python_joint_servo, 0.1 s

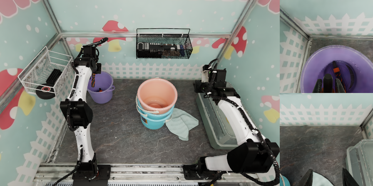R joints 0 80 78 -34 0 1, 415 -304 291, 81 -1 -58, 0 -100 1, 42. L joints 1 123 134 -58 -12 5, 556 353 275, 67 22 -70, 12 -97 -20, 14. Camera -128 59 848, 64 -2 -77, 0 -100 2
right.servo_j([-0.002, 1.388, 1.360, -0.598, -0.004, 0.012])
right.gripper.move(0.042)
left.servo_j([0.015, 2.140, 2.347, -1.011, -0.204, 0.086])
left.gripper.move(0.014)

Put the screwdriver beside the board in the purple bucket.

left.servo_j([0.021, 2.131, 2.175, -0.843, -0.125, 0.043])
left.gripper.move(0.000)
